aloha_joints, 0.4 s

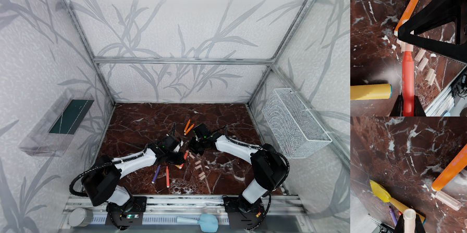R joints 37 97 61 -27 -18 67, 282 -29 73, 16 50 -85, -40 -76 -52, 14. L joints -45 85 48 -20 19 -36, 207 12 83, 12 -59 -80, -29 -79 54, 14. Camera -112 59 884, 63 0 -78, 0 -100 1
[-0.792, 1.481, 0.832, -0.349, 0.329, -0.636, 0.15, 0.654, 1.685, 1.059, -0.470, -0.308, 1.173, 0.15]

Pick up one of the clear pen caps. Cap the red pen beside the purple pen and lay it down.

[-0.775, 1.473, 0.851, -0.266, 0.270, -0.642, 0.00, 0.699, 1.680, 1.044, -0.546, -0.455, 1.168, 0.00]
